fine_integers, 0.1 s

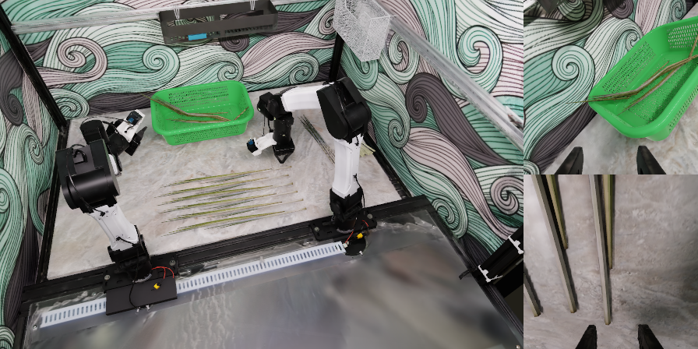R 289 -188 52, 2 -1 -100, 100 -5 2, 32. L 411 254 191, 83 -53 -16, -52 -65 -55, 41. Camera -509 94 929, 63 -17 -75, -26 -97 0
28913,-18815,5212,22649,21463,88,3203,41114,25432,19090,-19967,13016,-20284,4123

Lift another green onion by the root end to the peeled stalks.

28371,-18742,4536,22390,21926,-371,3222,41158,25496,18885,-20028,13017,-20244,4226
